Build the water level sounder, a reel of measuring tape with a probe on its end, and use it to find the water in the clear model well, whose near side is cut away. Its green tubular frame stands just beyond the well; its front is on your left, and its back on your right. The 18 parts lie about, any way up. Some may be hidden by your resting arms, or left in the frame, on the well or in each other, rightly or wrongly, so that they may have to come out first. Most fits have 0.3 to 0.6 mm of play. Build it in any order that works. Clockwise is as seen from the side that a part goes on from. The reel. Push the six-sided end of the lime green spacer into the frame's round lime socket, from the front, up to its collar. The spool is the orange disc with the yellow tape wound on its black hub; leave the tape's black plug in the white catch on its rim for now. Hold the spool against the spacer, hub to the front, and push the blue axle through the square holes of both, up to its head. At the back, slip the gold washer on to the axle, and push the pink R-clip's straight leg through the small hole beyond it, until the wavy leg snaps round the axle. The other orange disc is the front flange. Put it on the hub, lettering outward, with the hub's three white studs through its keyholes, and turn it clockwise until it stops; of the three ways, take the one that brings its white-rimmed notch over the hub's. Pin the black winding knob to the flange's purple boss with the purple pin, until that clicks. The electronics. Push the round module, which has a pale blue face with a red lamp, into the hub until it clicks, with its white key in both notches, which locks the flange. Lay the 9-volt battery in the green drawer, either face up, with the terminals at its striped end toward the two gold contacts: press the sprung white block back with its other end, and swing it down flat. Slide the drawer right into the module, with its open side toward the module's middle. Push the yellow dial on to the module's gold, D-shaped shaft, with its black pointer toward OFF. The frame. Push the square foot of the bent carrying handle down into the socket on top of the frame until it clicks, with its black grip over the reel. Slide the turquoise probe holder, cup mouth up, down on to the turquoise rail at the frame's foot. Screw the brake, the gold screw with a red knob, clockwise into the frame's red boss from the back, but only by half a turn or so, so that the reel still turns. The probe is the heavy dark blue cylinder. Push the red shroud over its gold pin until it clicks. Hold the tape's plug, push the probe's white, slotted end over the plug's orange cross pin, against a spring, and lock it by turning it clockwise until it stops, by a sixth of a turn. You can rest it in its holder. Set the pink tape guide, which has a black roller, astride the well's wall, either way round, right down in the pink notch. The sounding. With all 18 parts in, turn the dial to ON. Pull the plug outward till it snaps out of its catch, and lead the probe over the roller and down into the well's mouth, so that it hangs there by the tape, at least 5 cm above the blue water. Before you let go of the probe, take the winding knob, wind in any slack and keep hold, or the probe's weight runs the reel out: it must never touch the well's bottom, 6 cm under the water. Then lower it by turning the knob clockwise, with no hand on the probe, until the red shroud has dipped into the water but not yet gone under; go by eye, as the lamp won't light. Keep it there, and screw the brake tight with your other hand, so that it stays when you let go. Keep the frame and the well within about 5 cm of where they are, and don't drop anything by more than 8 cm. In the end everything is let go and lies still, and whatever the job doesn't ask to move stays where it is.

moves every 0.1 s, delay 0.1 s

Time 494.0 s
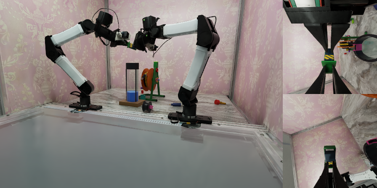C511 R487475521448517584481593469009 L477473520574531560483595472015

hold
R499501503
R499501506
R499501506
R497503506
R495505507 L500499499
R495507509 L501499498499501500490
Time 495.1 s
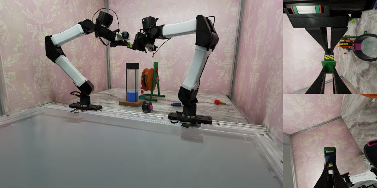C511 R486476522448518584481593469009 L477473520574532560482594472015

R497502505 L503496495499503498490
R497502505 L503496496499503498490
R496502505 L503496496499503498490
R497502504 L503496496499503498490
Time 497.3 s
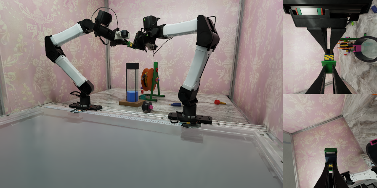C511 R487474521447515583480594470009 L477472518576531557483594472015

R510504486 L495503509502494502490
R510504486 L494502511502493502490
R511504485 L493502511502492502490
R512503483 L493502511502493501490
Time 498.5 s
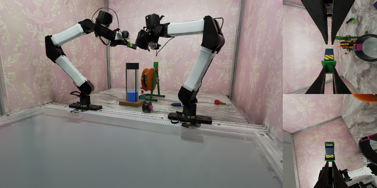C511 R490473515448516584482594470009 L477472520574531560483595472015

R502502498 L501502499
R500503499
hold
hold
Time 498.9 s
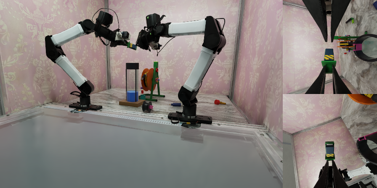C511 R491474514448517584482593469009 L477473520574531560483595472015

R500498500
R500498500
R500498500
R500498500
R500498500
R500498500
R500498500
R500498500 L491494502497500501490
L482487504494499502490
L464479508489495503490
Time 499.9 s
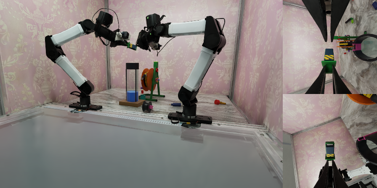C511 R491474514448518584482593469009 L476473520573533560482594471015

L450474510484492504490
R507500507499504499510 L462491523483490507490
R515501514498508497510 L481512533483490510490
R530505525495516491506 L511534538486497512490
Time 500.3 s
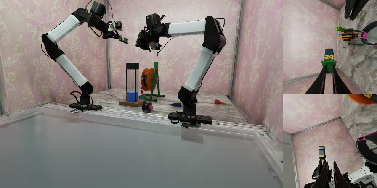C511 R492474515449518584482593469015 L462462528564538567490590458015

R543508535493523485500 L532538539489504510490
R548513539492525473500 L540532538495510505490
R549522537490524462500 L542523540500511500490
R542528530488517452500 L540517543505512496490
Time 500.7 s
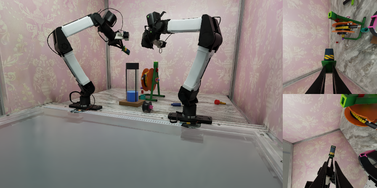C511 R503474525470527591487594468018 L468478543553558563480580444015

R536530524487512446500 L540513545508513494490
R528531519486506443500 L539516547509515493490
R522531516485501442500 L539518548510517493490
R517532516483497442500 L536520547511519491490
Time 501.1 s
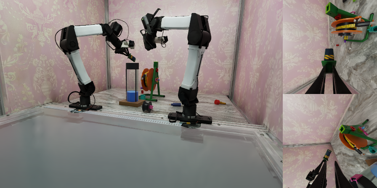C511 R511480533496543590525588459018 L477489558557558558476579444015

R513533515482494442500 L535521546512521490490
R509536517480492443500 L532524544514524488490
R506539517479490444500 L531524542515527487490
R504544519477489446500 L525528536517531485490
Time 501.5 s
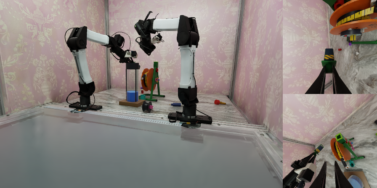C511 R511489539514553583566558452018 L484505574567554551474582449015

R503548519475489449500 L522529531519535482490
R507547520477491457500 L513530520521539479490
R512545521480493465500 L508528511523543476490
R519535519487496476500 L501523497525544475490
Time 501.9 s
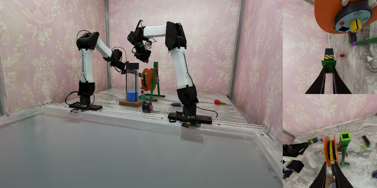C511 R509505547530561573588511454018 L486526587587538532475589462015

R520524518493498484500 L496518487526545473490
R515513512497500490500 L497512473524543475490
R509511507498500492500 L498508465522540477490
R506510503498500494500 L508498463517529483490
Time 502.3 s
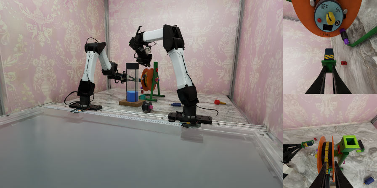C511 R513508551534562571590502456018 L484536588598516508486597481015

R505510502497501494500 L516491467512520489490
R506510501497501494500 L514488476508512494490
R506509500497502494500 L510490484505508497490
R506509500497502495500 L503497490501505499490
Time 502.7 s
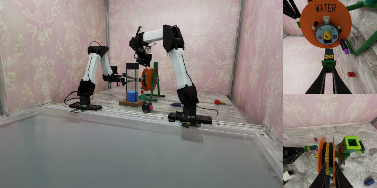C511 R513509552534561571590501456018 L487535581600504493496600496015

R506507500498501496500 L500501494498503500490
R504503500499501497500 L500501495498503500490
R503500499 L499502495497503500490
L499502496497502500490
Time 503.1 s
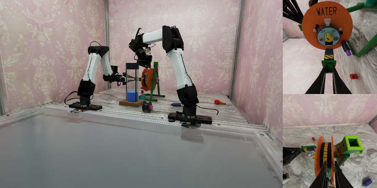C511 R514511552537561570589496455018 L488534580600503491497600498015

L500503497
L500503498
L500503500
L500503500
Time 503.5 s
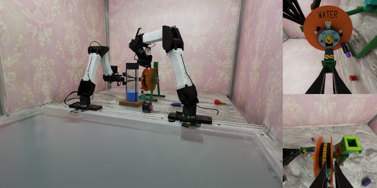C511 R514511552538561570589496455018 L488534579599503489497600496015

L500503501
L500502501
hold
hold
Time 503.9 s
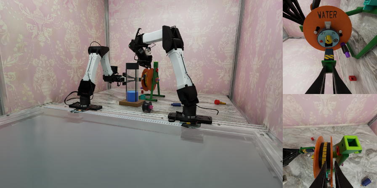C511 R514511552538561570589495455018 L488534579599503489497600496015

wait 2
R502502502
R504504504500500501500
R504505506501501502500
R503501507502501503500
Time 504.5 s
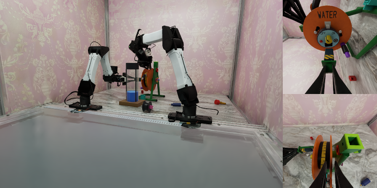C511 R515513552539561569589494455018 L488534579599503489497600496015

R502500508503500504500
R501502508503500504500
R502503508502500504500
R501499508503500504500
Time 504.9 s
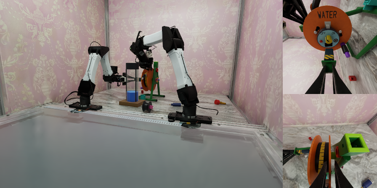C511 R517515553540561568588494454018 L488534579599503489497600496015

R499496506503499504500
R498497504502499504500
R497496503502499504500
R498494503502499504500
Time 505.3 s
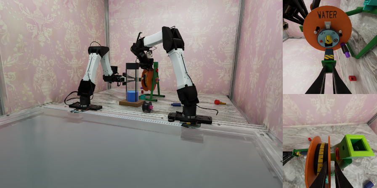C511 R517516554540561569588494453018 L488534579599503489497600496015

R498494503502499504500
R498495502502499504500
R498495502501499503500
R498495501
